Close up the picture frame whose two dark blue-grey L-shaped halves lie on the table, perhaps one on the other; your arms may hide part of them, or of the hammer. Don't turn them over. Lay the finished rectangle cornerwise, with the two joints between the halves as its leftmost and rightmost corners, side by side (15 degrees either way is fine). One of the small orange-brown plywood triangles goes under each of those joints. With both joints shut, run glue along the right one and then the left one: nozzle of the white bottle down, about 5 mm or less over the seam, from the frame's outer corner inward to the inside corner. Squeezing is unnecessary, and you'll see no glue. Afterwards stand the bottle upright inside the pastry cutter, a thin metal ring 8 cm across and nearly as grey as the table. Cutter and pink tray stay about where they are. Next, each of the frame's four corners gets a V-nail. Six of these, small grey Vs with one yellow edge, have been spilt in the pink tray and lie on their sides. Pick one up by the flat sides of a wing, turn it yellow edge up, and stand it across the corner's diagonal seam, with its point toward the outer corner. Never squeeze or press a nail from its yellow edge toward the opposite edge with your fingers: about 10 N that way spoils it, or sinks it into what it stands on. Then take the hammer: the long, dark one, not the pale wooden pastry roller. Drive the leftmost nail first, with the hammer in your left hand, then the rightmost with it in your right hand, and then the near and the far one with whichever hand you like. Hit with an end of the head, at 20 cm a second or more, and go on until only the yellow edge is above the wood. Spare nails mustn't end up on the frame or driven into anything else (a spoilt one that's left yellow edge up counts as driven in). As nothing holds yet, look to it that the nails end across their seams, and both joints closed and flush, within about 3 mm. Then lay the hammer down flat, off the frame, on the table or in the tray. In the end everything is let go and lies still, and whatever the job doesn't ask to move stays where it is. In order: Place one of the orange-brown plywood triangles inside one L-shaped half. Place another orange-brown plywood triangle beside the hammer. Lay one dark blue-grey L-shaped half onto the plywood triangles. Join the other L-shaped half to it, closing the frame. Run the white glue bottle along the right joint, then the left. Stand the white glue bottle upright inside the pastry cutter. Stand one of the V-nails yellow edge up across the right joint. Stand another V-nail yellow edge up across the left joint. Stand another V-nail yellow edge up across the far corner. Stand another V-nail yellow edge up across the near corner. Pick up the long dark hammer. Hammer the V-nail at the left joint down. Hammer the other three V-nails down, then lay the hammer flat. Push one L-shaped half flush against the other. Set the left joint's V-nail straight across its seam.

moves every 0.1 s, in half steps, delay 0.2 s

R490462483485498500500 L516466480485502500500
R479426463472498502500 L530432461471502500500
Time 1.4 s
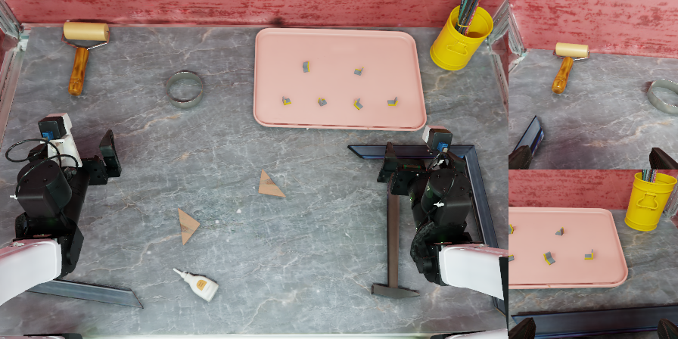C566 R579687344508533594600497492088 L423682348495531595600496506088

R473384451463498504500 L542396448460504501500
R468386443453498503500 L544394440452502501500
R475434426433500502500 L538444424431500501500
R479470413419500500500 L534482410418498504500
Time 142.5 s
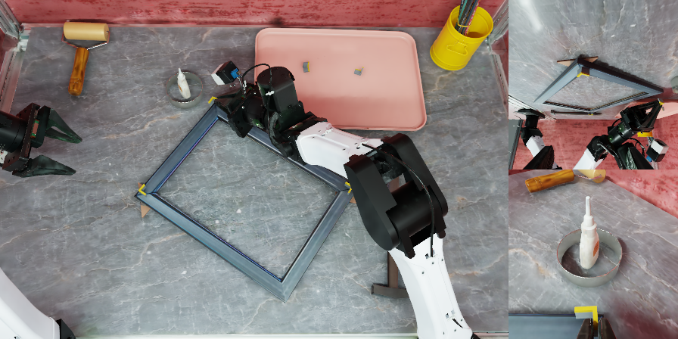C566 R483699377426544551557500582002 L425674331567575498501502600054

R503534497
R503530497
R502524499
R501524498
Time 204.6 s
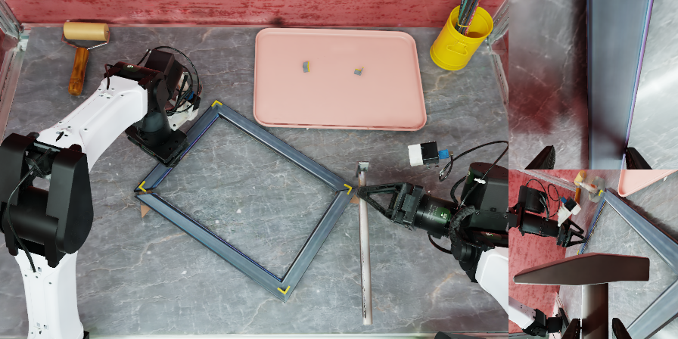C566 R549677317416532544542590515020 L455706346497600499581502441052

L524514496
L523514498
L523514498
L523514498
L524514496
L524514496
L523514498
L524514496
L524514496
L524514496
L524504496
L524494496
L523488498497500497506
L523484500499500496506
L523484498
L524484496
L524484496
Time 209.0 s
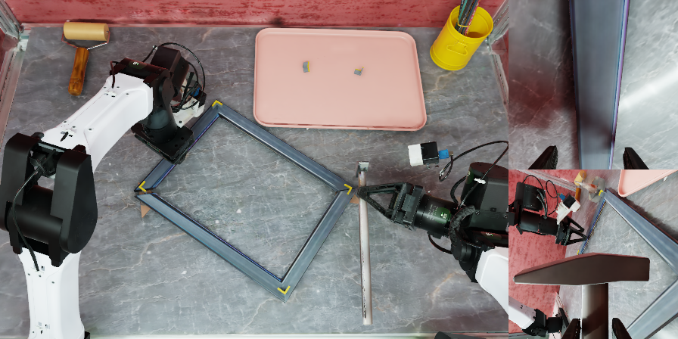C566 R549677317416532544542590515020 L459705347499600500581501441048

L499516496
L499512498
L499508498
hold
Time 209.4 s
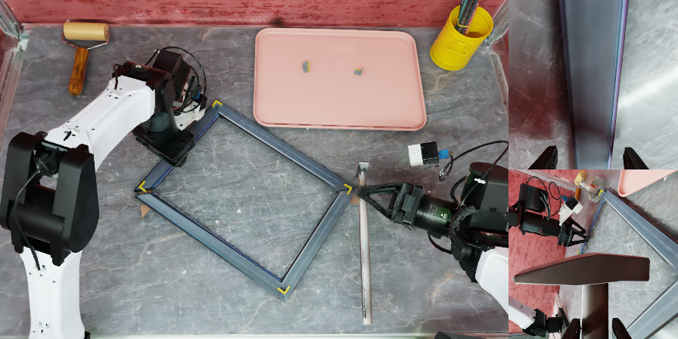C566 R549677317416532544542590515020 L459707346498600498581500441048

hold
hold
L498500499500500500475
L498500499500500500475
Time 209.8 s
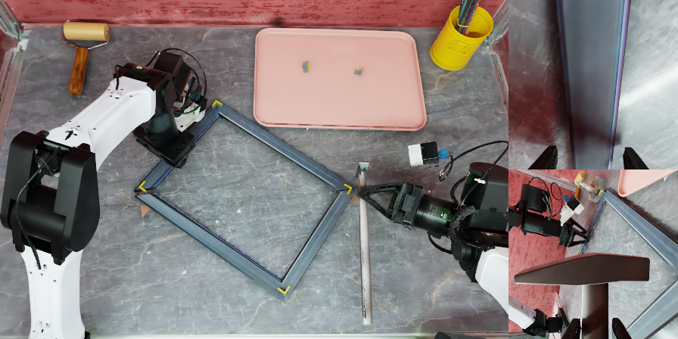C566 R549677317416532544542590515020 L459708346498600498581500441048

L498500499500500500487
L498500499500500500494
L498500499500500500494
L498500499500500500494
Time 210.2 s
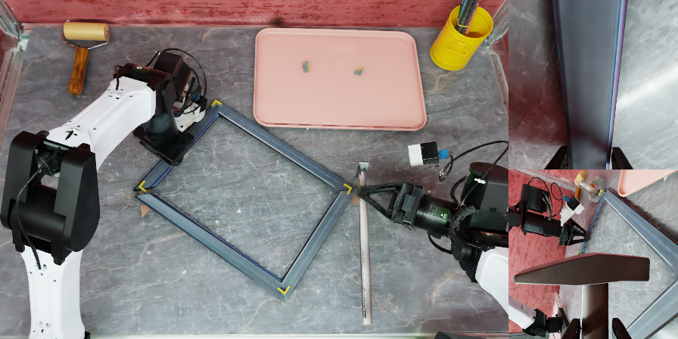C566 R549677317416532544542590515020 L459708346498600498581500441030

L498500499500500500504
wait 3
L500498500
L500496500
L500494500
L500494500499500502500
L500494500
L498494499
L500494500
L500494500
L500494500
L501494498
L500494500
L500494500
L500494500
L503496503
L503498503
L503498505
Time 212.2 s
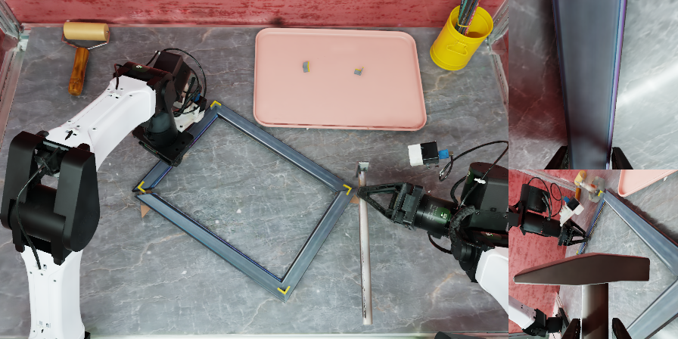C566 R549677317416532544542590515020 L459707345498600496581500442030

L503500505
L503500505
L503500503
L504500501
L505500497
L504500495502498499500
L502500492
L501500490
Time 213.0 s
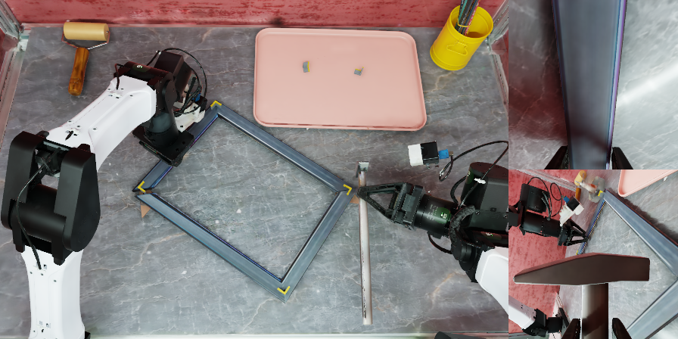C566 R549677317416532544542590515020 L459707345497600497581500442030

L501500490
L499498487500496500500
L498498485
L498500485
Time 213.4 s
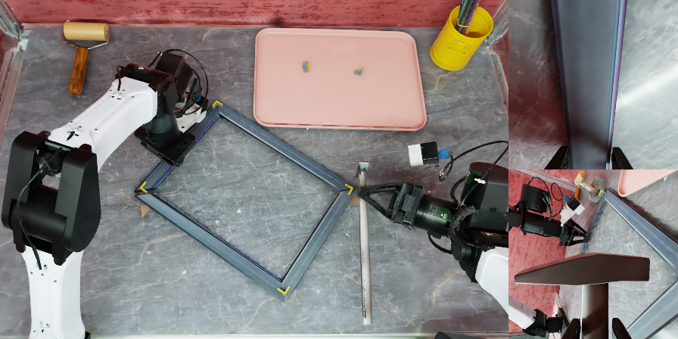C566 R549677317416532544542590515020 L460708345498600497581500442030

L498500485
L498500487
L499500487
L499500487
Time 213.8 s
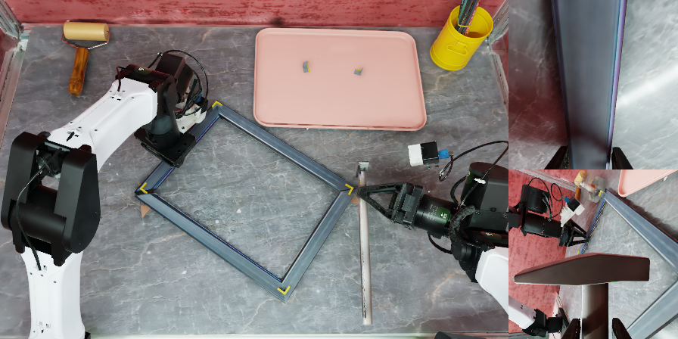C566 R549677317416532544542590515020 L460708345498600497582500442030

L499500489
L498500491
L498500493
L497500495
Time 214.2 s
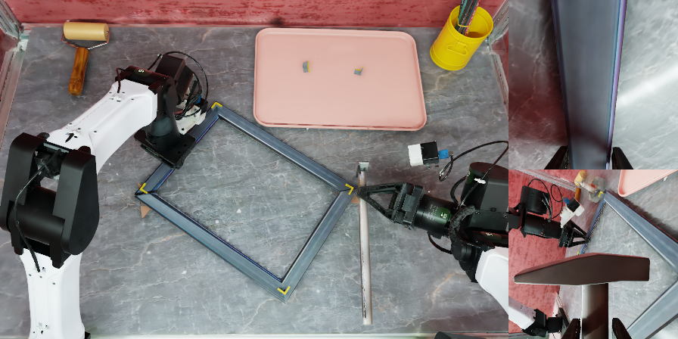C566 R549677317416532544542590515020 L460708344498600497582500443030

L499500496
hold
hold
hold
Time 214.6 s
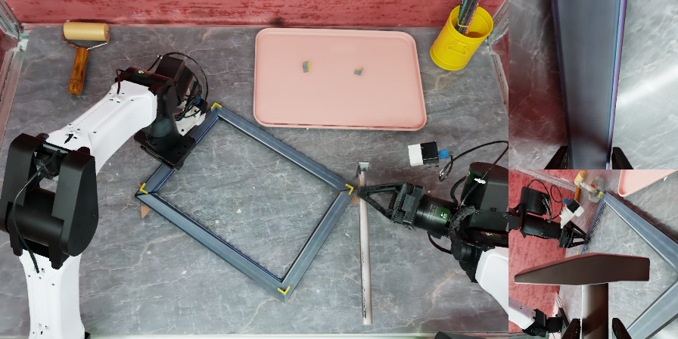C566 R549677317416532544542590515020 L460708343498600497582500443030

L499500496500498500500
L497500495
L499500496
hold
L499500498
hold
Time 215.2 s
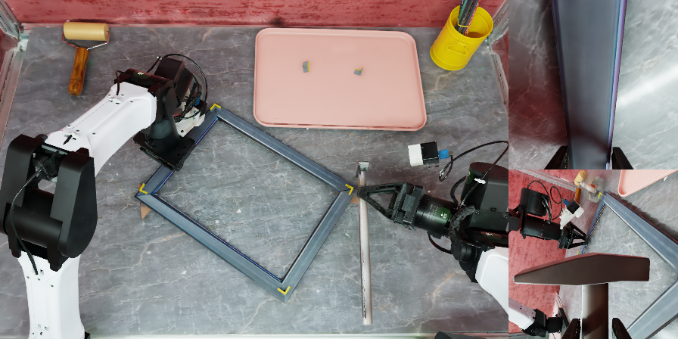C566 R549677317416532544542590515020 L460708343498600497583500444030

hold
hold
hold
L500500500500500500522
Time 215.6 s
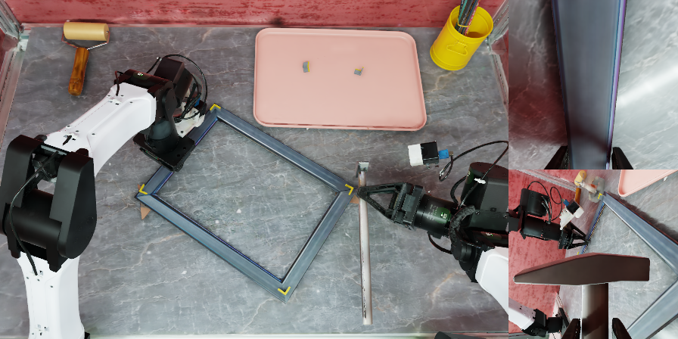C566 R549677317416532544542590515020 L459708342498600497583500444030

L500500500500500500522
L501498502501500498514
L501496504
L500496506
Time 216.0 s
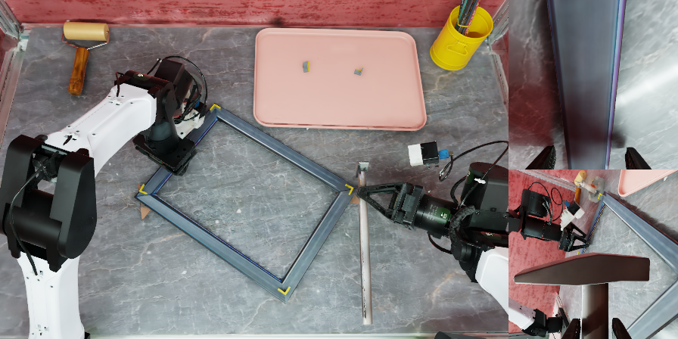C566 R549677317416532544542590515020 L459708342498600497583500444051

L500496506
L500474506
L501450504
L496434501
L490424497502496499500
L472442475502484501488
L455464460502472501488
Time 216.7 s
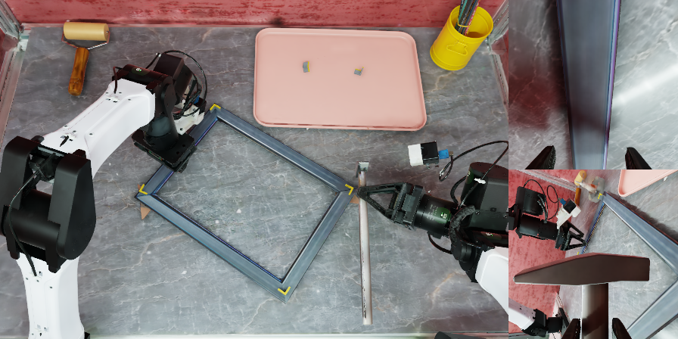C566 R549677317416532544542590515020 L459704342498600497583500444051

L444486449502464501482
L444500457502462501488
L457502475506468500493
L477500493508478500500
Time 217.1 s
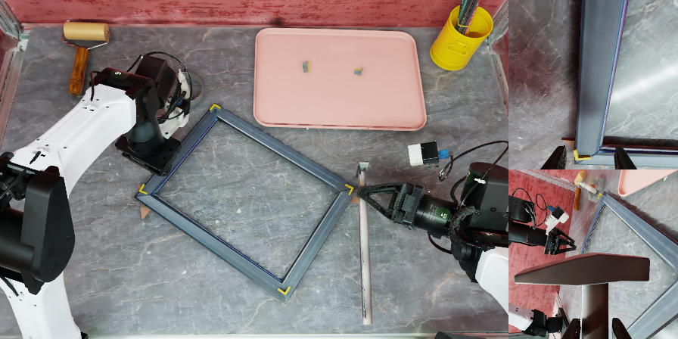C566 R549677317416532544542590515020 L453698335498600496588500453032

L480498496509482498492
L482498497507482498492
L477500493506482500500
L481500495504484499500
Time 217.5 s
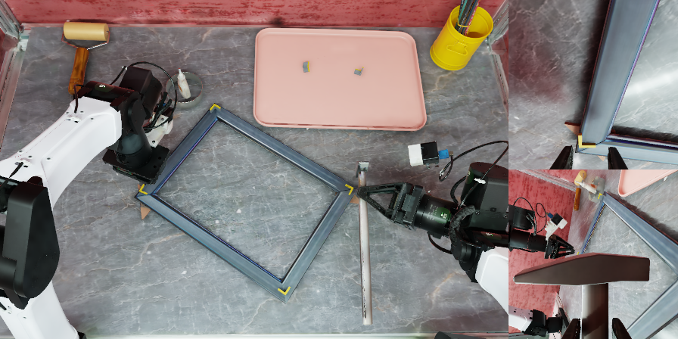C566 R549677317416532544542590515020 L449699331498600497593500463022

L483500495504486499500
L488498499504490499500
L491502502504492499500
L495506505504496499500
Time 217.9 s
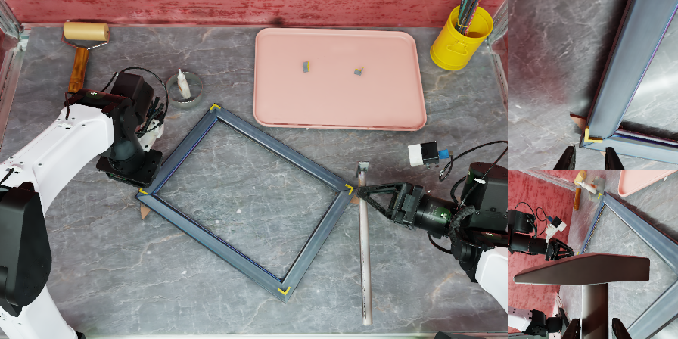C566 R549677317416532544542590515020 L447700329499600497595501469020

L495510505
L495506505
L496504505
L496502505
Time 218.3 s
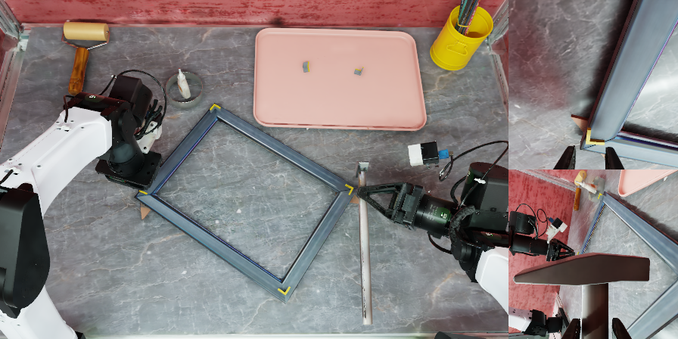C566 R549677317416532544542590515020 L447701329499600498595501470020

L495500505
L495500503
L495500503
L496500501
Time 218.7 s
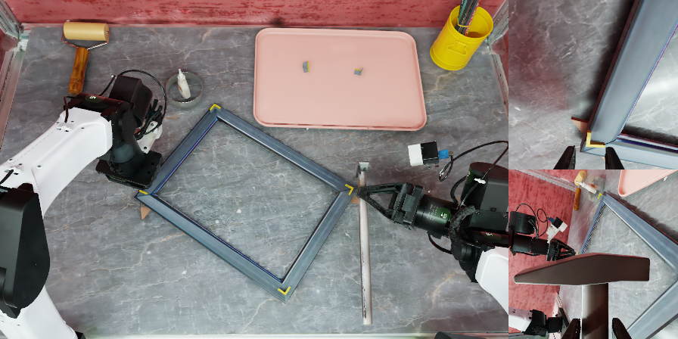C566 R549677317416532544542590515020 L447701329499600499595501470020

hold
hold
hold
hold
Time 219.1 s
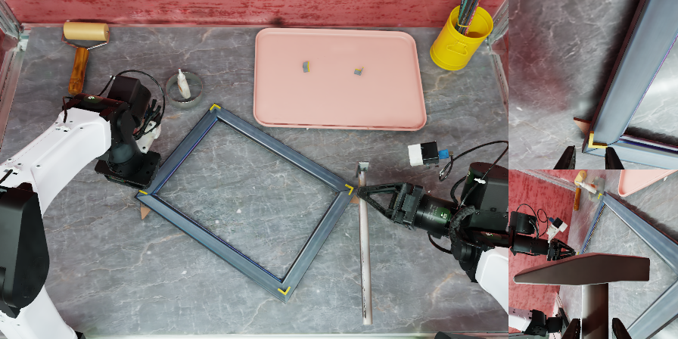C566 R549677317416532544542590515020 L446701329499600499596501471020

L499504502502506501500
L499508502500512500500
L500510500500516500495
L501512502500520500495
L502512501499516502500
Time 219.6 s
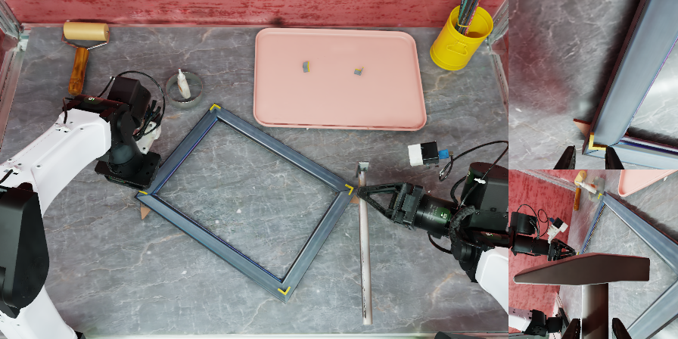C566 R549677317416532544542590515020 L446702329499600499595501470019

L502512501499512502500
L500510500499508502500
L501510498498508501500
L501508498498506501500
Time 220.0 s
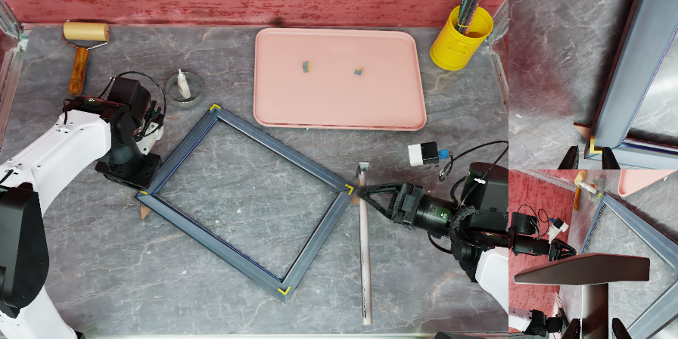C566 R549677317416532544542590515020 L446702330499600500594501466016

L501508498498506501500
L501508498
L501506498
L501506498
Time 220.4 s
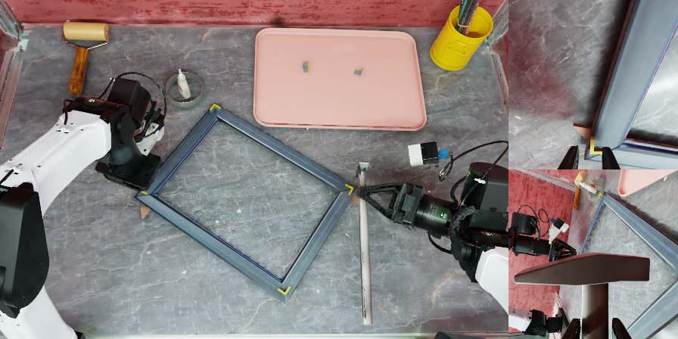C566 R549677317416532544542590515020 L446703330499600500593501464016

L498506499
L500506500
L500506500
hold
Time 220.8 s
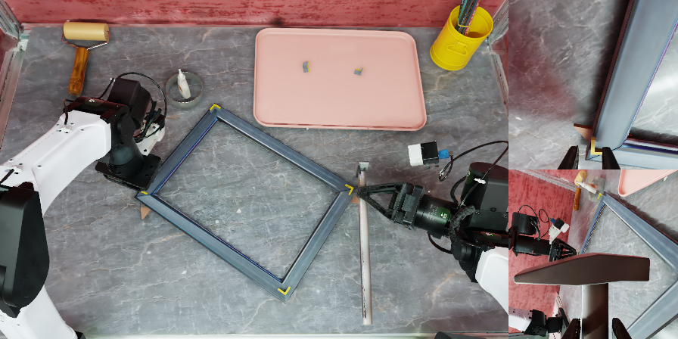C566 R549677317416532544542590515020 L446703329499600500593501463016

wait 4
L500500500
L499502502
hold
hold
L502504501
hold
hold
hold
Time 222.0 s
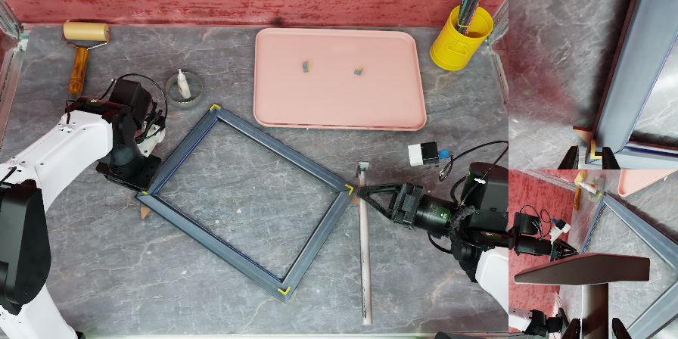C566 R549677317416532544542590515020 L446704329499600499593501463016

hold
hold
L499502498
L499502496
L499502496
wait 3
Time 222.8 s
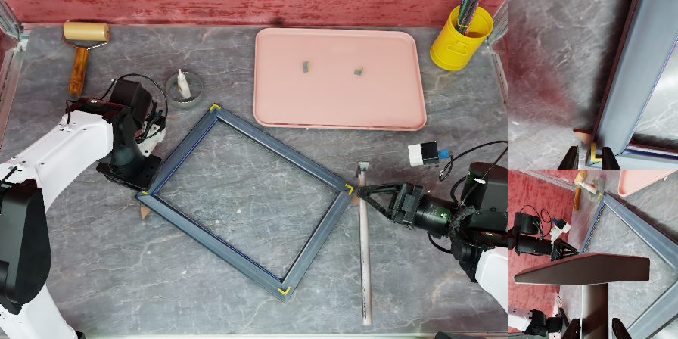C566 R549677317416532544542590515020 L446704330499600499593501463016

hold
L500500500
L500502500
L500504500
L500504500
L499504502
L499504502
L501504502
hold
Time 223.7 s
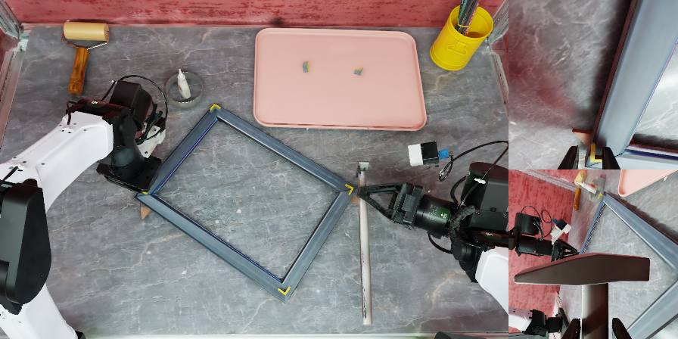C566 R549677317416532544542590515020 L446705329499600499593501463016

hold
hold
hold
hold
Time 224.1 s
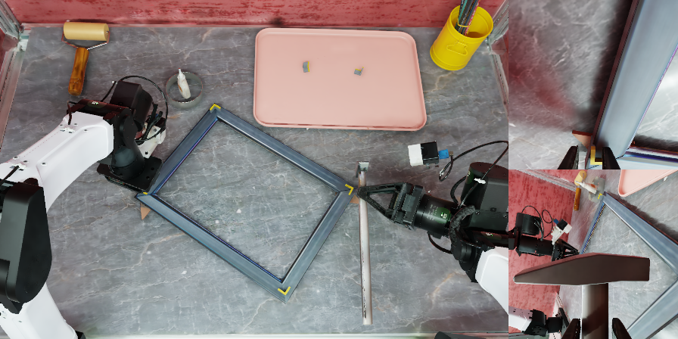C566 R549677317416532544542590515020 L446705329499600499593501463016

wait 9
L500500500500500500494
L500500500500500500494
L500500500500500500493
L500500500500500500494
L500500500500500500495
hold
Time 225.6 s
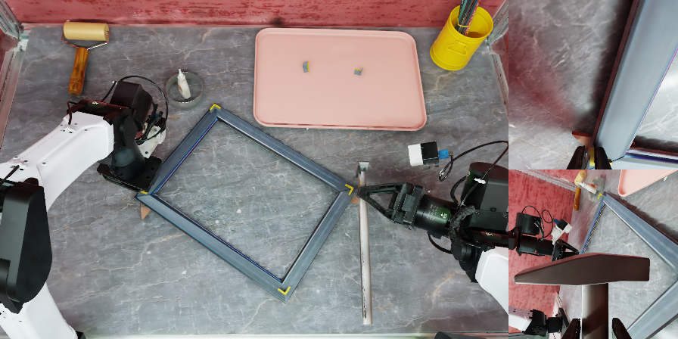C566 R549677317416532544542590515020 L446705329499600499593501463004

hold
hold
L500500500500500500504
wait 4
L500494500
L500490500
L500486500
L500482500
L501482498500504500500
L502482499502508501500
L503484497502518499500
